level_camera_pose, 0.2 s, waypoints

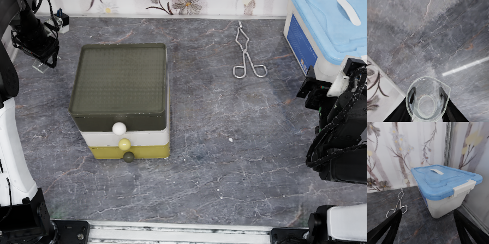R 341 599 492, 21 8 97, 97 7 -22, 95. L -397 685 627, -4 100 9, 85 8 -52, 44. Camera 773, -1 85 52, 100 1 0
R585650373521508597597507478095 L401671407496600509585508448044

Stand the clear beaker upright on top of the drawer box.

L402674407498600508584506446040
